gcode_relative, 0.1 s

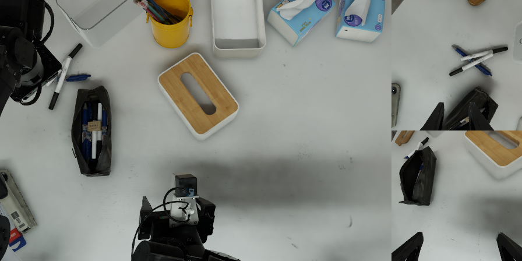R 189 42 125, 68 28 -68, 11 -95 -28, 88. L 423 310 163, 18 25 -95, 69 -72 -6, 28. Camera 153 6 868, 23 -2 -97, 0 -100 2

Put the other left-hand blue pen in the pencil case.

T1 G91 G1 X0.0 Y0.0 Z0.0 A0.0 B0.0 C0.0 S88.7
T2 G91 G1 X6.3 Y7.9 Z-1.1 A-1.5 B-0.4 C3.8 S28.5
